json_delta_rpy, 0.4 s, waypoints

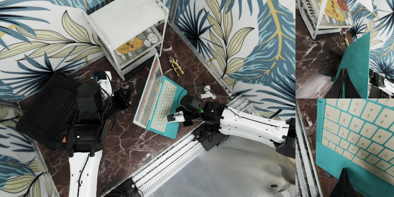R 151 -151 64, 17 53 -83, 92 -38 -5, 0. L 347 -11 306, 29 -75 -60, -34 -66 66, 0. Camera 177 24 814, 20 -16 -97, -56 -83 2

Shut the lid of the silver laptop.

{"right": {"position": {"x": 0.0, "y": -0.6, "z": -0.4}, "rotation": {"roll": 0.2, "pitch": -0.6, "yaw": -0.5}}, "left": {"position": {"x": -18.7, "y": -29.4, "z": -4.1}, "rotation": {"roll": -1.2, "pitch": -1.2, "yaw": 3.8}}}
